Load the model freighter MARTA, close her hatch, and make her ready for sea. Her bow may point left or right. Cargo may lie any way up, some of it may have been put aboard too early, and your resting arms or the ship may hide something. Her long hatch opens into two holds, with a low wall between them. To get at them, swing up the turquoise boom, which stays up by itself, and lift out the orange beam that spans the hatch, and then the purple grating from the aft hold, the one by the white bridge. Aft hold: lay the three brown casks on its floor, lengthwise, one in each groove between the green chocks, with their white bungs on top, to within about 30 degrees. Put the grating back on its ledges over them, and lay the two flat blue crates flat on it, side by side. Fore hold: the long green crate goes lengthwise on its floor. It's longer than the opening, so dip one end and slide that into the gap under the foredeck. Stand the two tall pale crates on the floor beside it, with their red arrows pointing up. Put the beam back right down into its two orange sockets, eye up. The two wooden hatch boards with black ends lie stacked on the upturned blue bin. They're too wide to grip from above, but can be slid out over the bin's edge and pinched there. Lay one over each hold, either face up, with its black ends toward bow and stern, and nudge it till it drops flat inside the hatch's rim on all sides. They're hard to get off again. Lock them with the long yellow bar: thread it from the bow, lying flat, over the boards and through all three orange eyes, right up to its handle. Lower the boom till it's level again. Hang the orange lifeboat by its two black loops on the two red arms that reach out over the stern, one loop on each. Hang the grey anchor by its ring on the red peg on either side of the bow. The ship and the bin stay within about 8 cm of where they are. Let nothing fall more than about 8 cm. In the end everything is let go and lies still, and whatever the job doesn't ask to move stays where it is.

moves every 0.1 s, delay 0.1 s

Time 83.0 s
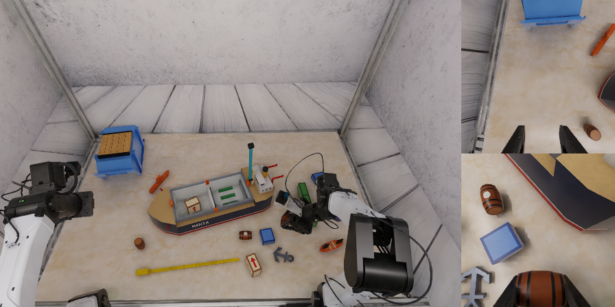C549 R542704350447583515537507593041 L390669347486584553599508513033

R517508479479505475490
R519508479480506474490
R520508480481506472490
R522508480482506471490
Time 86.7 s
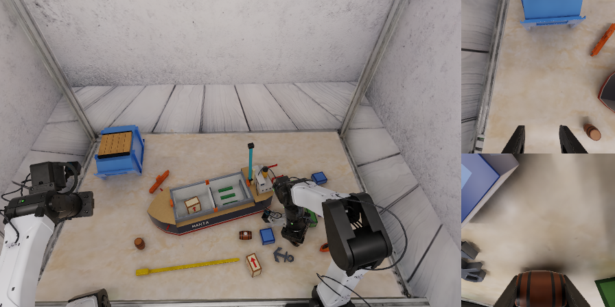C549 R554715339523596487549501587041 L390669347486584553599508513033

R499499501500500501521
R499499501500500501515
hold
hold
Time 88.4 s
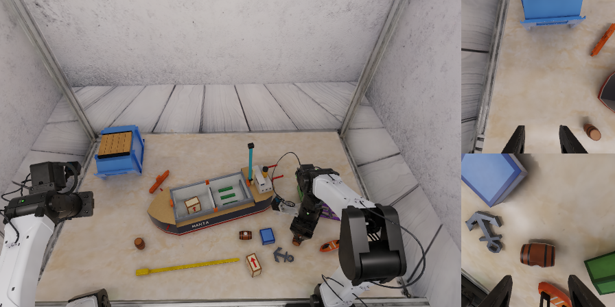C549 R555704339491599487551516585060 L390669347486584553599508513033

R493497496513499529506
R493495499517499528506
R493495500520499526506
R493494502522499524500
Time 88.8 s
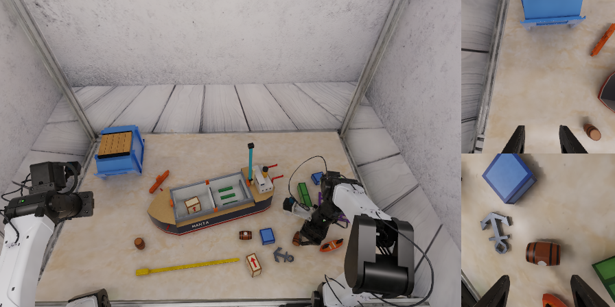C549 R557704337466594498549520585067 L390669347486584553599508513033

R494494503524500522500
R495494504525500521500
R496493504527500519500
R496492504529500517500
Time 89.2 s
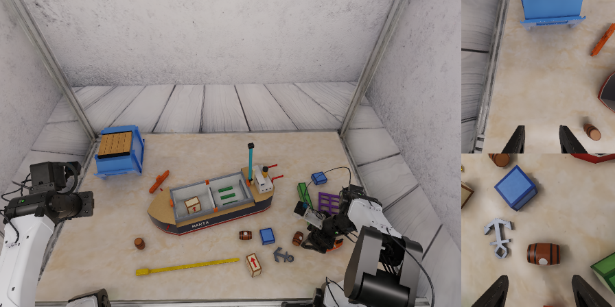C549 R558704336450585517550513586068 L390669347486584553599508513033

R494492505523499512500
R493492506516498508500
R493492507510498505500
R493495504507499504500
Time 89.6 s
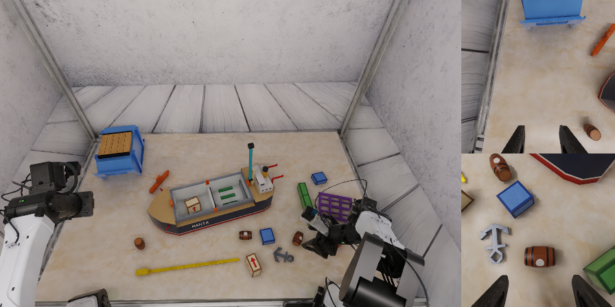C549 R558703337443577529549503587068 L390669347486584553599508513033

R494496502505500503500
R494497501504500503500
R495497500503500503500
R497498500
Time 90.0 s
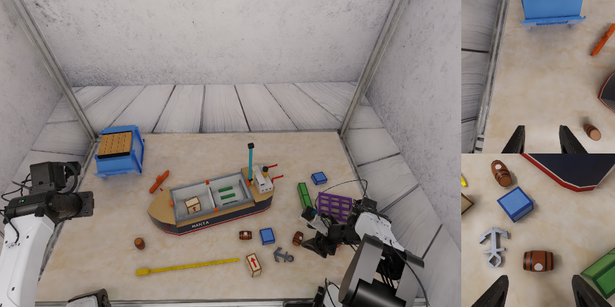C549 R557703337442575532548501588068 L390669347486584553599508513033

hold
hold
hold
hold
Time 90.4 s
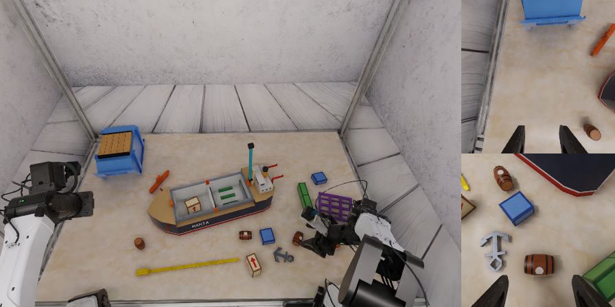C549 R556702337440574532548501588068 L390669347486584553599508513033

hold
R499506503502502502500
R498512507504503504500
R495516507503503504500
R495515509502502503505
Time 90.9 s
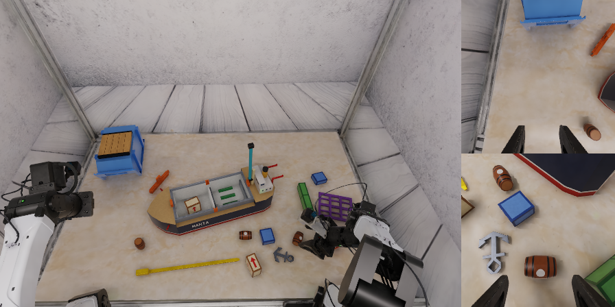C549 R555705337439571535549500587068 L390669347486584553599508513033

R495512508501501501505
R496510507
R495509505
R494509504498501502500
